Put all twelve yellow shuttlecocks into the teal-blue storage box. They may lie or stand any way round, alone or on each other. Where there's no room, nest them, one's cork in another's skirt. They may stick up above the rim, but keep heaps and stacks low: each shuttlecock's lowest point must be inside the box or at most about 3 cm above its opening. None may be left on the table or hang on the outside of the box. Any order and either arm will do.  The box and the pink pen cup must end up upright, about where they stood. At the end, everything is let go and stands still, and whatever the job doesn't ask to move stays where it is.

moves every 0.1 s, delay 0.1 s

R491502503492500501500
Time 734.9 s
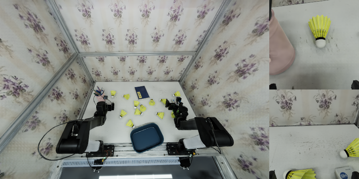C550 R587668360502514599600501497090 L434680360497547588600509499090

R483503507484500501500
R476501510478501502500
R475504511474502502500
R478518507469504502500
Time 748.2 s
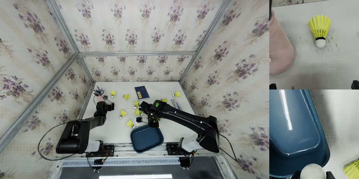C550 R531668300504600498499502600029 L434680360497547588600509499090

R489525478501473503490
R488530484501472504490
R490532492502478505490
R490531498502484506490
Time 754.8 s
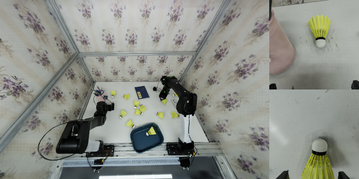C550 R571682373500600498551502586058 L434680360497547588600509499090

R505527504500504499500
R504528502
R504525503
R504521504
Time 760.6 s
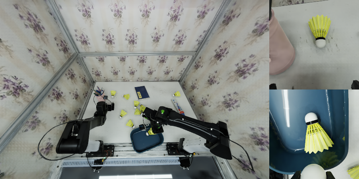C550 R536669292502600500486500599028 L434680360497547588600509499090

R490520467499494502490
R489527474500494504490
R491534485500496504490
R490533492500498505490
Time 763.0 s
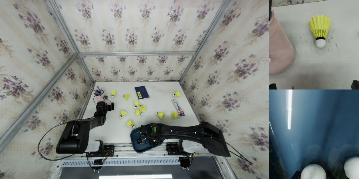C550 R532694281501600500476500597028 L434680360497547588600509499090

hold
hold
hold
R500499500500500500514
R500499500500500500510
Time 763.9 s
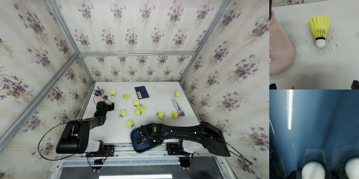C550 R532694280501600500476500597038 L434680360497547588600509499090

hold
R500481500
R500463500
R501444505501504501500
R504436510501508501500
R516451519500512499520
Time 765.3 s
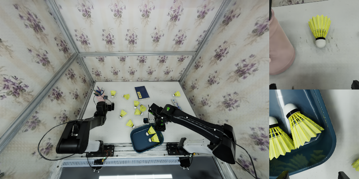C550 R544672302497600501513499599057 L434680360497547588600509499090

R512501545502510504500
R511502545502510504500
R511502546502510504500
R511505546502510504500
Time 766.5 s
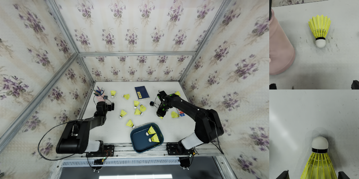C550 R556684332491599504549501587057 L434680360497547588600509499090

R497523508
R497521507
R498518507
R498516506
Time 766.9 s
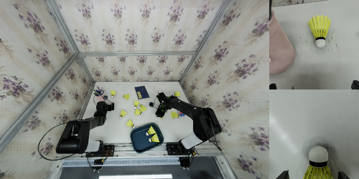C550 R555690334490599505551501586057 L434680360497547588600509499090

R499513505
R499514504
R499515503
R499516502
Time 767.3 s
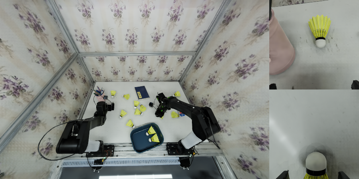C550 R555692335489599506551500586057 L434680360497547588600509499090

R499513502
R499510502
R499508502
R499508501
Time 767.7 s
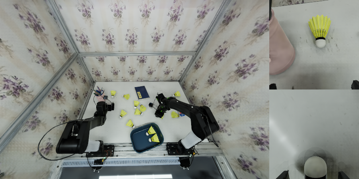C550 R555694335489599507551500586057 L434680360497547588600509499090

R500508501
R500506500
R500503500
hold
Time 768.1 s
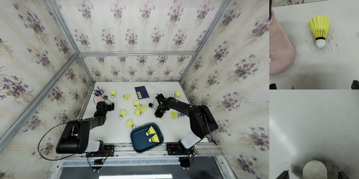C550 R555696335490599506552500586057 L434680360497547588600509499090

hold
hold
hold
R500501499499500500460
R500501499499500500460
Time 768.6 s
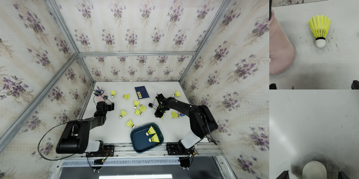C550 R555696335489599506552500586048 L434680360497547588600509499090

R500500499499500500477
R500500500500500500487
R500500500500500500487
R500500500499500500487
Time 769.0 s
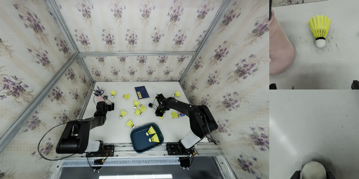C550 R555696335489599506552501586030 L434680360497547588600509499090

R500483498500501500490
R500466496500503500490
R494452490500505500490
R487442485502507501490
R483447477502507500490
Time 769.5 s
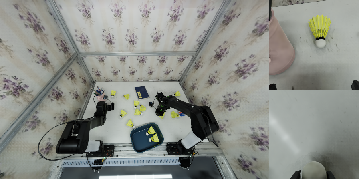C550 R553689334490599505554502584030 L434680360497547588600509499090

R484458471501508499490
R484468468500509498490
R484473469501511498490
R482474472502511499490
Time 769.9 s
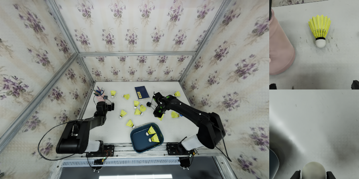C550 R546678324489599504557503582030 L434680360497547588600509499090

R481475474504512499490
R480477475504512500490
R480478474505512500490
R480479475505512500490
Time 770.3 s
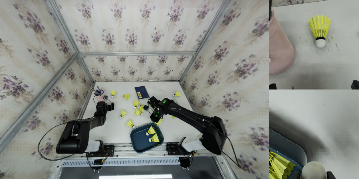C550 R538675313491600503562503579030 L434680360497547588600509499090

R479480475505512501490
R478482476505513501490
R478483476506513501490
R477486477506513501490
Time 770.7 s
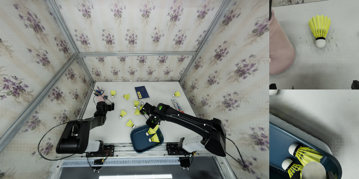C550 R530672302493600503567503575030 L434680360497547588600509499090

R476490477506513502490
R477498479505513501490
R477505480505513501490
R478514485505513501490
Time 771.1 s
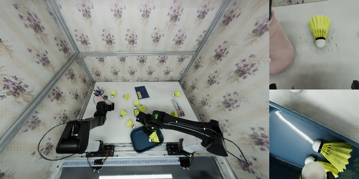C550 R522672291494600505572501570030 L434680360497547588600509499090

R478519489506512503490
R484527496506512503490
R490530501505510502490
R492524506505508503490
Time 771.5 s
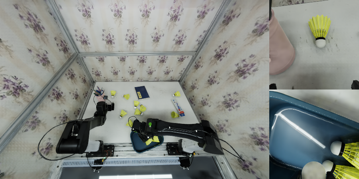C550 R518680284496600505577500563030 L434680360497547588600509499090

R491518508506506504490
R491515508506503504490
R493514508506502504490
R494512508506501503490
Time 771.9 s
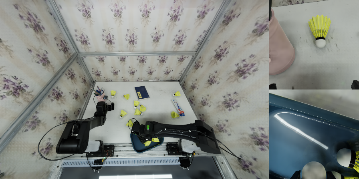C550 R517687284496600506581500559030 L434680360497547588600509499090

R495509508506501503490
R494507508506501502490
R496504508505501502490
R497504508505500501490
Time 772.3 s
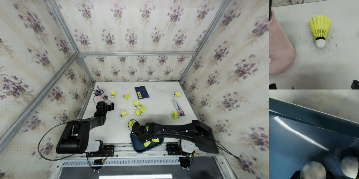C550 R517691284495600506581500559030 L434680360497547588600509499090

R498505508505500501490
R498507507505500501490
R499505507505500501490
R498502507505500501490
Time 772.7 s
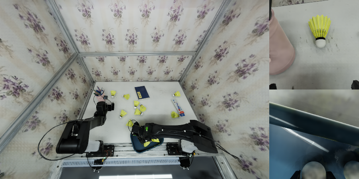C550 R516693284495600506581500559030 L434680360497547588600509499090

R498499508505500501490
R498499508505500501490
R499498507505500501490
R499498507505500501490
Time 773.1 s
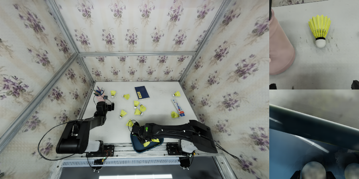C550 R516694284494600507581501559030 L434680360497547588600509499090

R499499506504500501490
R500498504
R499498503
R500498501
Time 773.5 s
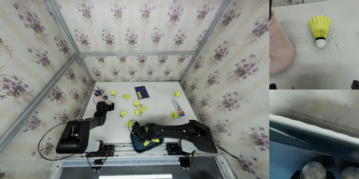C550 R516694286494599510581499558029 L434680360497547588600509499090

R499498500
R500498500
R499498500
R499498500
R499498500
R499498500
hold
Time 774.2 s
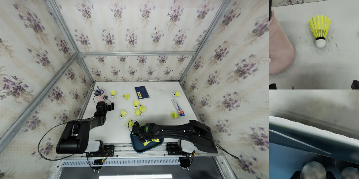C550 R516694286494599511581499558029 L434680360497547588600509499090

hold
hold
hold
R500500499500500500514
R500500499500500500510
